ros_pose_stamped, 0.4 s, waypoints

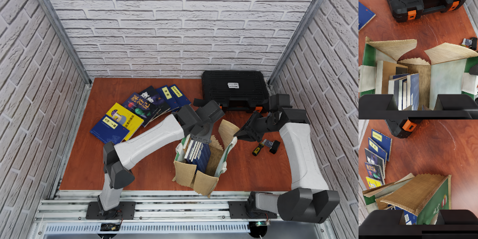R 244 -220 232, 33 45 -83, -48 -67 -56, 12. L 226 -85 223, 38 -33 -87, -37 -91 19, 18. Camera -118 25 928, 54 -1 -84, -1 -100 1
right_pose: {position: {x: 0.2439, y: -0.2199, z: 0.2316}, orientation: {x: -0.910, y: 0.293, z: -0.094, w: 0.279}}
right_gripper: {position: 0.0116}
left_pose: {position: {x: 0.2264, y: -0.0849, z: 0.2235}, orientation: {x: 0.952, y: -0.161, z: 0.221, w: 0.135}}
left_gripper: {position: 0.0180}

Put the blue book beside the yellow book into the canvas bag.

right_pose: {position: {x: 0.2440, y: -0.2197, z: 0.2316}, orientation: {x: -0.909, y: 0.294, z: -0.094, w: 0.279}}
right_gripper: {position: 0.0000}
left_pose: {position: {x: 0.2310, y: -0.0114, z: 0.2898}, orientation: {x: 0.940, y: -0.195, z: 0.274, w: 0.054}}
left_gripper: {position: 0.0188}
